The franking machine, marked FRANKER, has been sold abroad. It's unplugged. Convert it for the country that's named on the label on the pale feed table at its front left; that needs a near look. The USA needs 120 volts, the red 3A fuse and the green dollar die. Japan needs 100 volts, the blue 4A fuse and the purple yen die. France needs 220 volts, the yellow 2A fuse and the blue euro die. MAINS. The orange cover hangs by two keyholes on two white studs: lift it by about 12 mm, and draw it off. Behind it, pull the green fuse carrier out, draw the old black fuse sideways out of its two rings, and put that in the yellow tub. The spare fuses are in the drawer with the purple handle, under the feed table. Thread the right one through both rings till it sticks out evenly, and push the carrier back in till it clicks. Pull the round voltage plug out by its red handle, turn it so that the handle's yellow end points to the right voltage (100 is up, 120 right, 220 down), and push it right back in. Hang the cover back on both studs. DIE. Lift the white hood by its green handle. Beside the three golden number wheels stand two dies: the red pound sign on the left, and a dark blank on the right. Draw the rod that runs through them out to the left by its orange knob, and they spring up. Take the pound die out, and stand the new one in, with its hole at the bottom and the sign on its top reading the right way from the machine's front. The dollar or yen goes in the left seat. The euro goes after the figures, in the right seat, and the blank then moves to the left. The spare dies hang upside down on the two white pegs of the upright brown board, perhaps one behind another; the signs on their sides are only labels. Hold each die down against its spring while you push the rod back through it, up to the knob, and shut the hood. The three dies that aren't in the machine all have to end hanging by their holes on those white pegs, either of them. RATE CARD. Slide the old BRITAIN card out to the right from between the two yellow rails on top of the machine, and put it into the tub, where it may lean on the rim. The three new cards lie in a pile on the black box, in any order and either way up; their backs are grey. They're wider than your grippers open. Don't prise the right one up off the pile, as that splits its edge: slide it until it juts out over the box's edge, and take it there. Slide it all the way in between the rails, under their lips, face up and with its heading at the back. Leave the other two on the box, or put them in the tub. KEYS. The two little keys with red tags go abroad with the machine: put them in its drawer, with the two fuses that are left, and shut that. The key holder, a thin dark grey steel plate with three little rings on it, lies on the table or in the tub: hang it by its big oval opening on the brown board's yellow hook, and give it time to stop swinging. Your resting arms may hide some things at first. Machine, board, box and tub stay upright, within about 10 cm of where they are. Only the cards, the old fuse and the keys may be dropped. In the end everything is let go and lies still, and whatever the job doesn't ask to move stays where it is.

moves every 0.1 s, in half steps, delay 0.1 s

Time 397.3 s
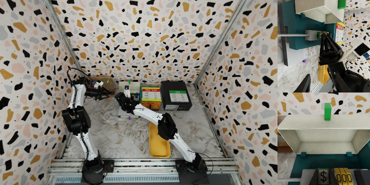C551 R480690396500544590600502499018 L448670380583551524551414509041

R503482500
R503484500
R503484500
R503486500
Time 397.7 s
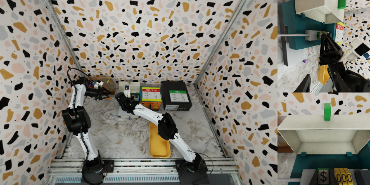C551 R480689396499544590600503499018 L448670380583551524551414509041

R502492501
hold
R500504500
R498506499
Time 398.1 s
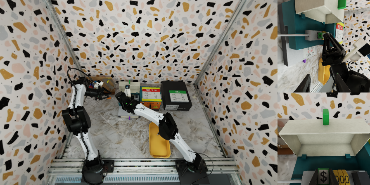C551 R480687396499543590600504499018 L448670380583551524551414509041

R498504499
R498506499
R497506500
R497508500
R497510500
R497514500
R497516500
R497518500
R497524500
R497522500
R497520500
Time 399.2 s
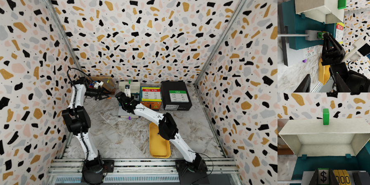C551 R480687396499543590600504499018 L448670380583551524551414509041

R497518500
R498518499
R498520499
R498520499
R498516499
